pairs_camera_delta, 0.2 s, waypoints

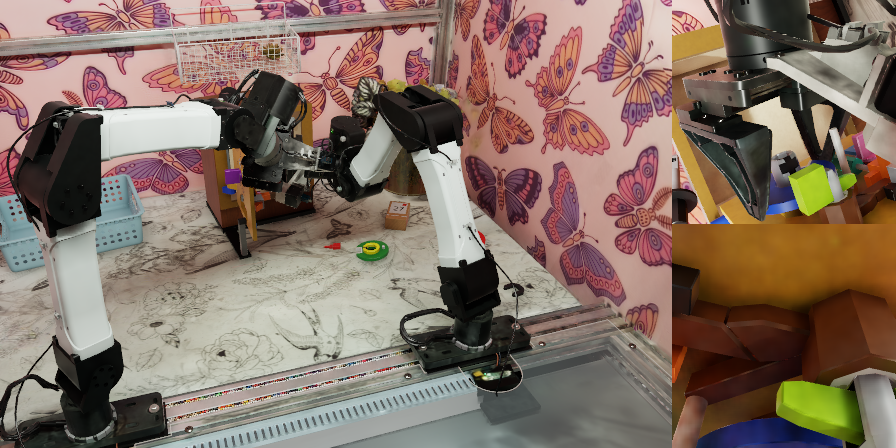R -158 -124 1208, -99 -3 -11, 11 -70 -70, 71. L -114 -121 1093, 2 3 100, -18 98 -2, 82. Camera 715, 0 -86 -51

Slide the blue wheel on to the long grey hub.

R: position x=-4 y=+0 z=+0 rotation rx=+0.1 ry=+0.3 rz=+0.0 grip=-40 | L: position x=+0 y=+0 z=+0 rotation rx=-0.5 ry=-0.1 rz=+0.2 grip=+1
